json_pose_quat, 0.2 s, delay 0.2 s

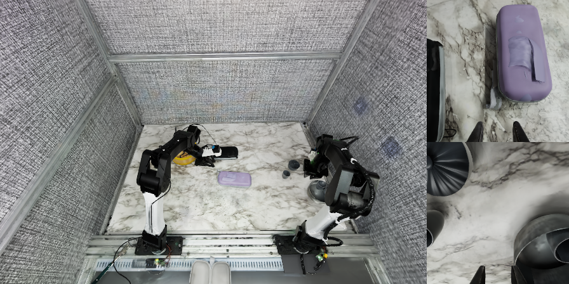R 286 -405 88, 1 1 -100, -32 -95 -2, 23. L 363 70 98, -11 -68 -72, -99 13 3, 26. Camera -144 50 885, 64 2 -77, 0 -100 -2
{"right": {"position": [0.286, -0.405, 0.088], "rotation": [0.007, -0.987, 0.161, -0.003], "gripper": 0.023}, "left": {"position": [0.363, 0.070, 0.098], "rotation": [0.288, 0.615, -0.695, 0.235], "gripper": 0.026}}

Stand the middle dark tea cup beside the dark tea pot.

{"right": {"position": [0.267, -0.440, 0.094], "rotation": [-0.017, -1.000, -0.007, -0.005]}, "left": {"rotation": [0.287, 0.615, -0.696, 0.236]}}
